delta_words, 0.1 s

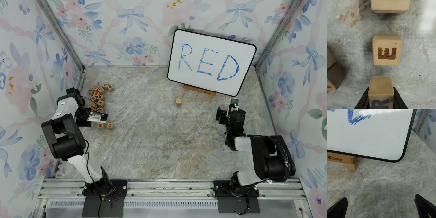R 329 892 486, 15 41 90, 99 -8 -13, 93. L -420 928 427, -3 100 3, 1 3 -100, 29. Camera 972, -2 88 48, 100 2 0

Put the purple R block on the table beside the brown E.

R right 0 L right 4 down 13 near 2 tipnear 2 cw 1 tipright 1 close 29
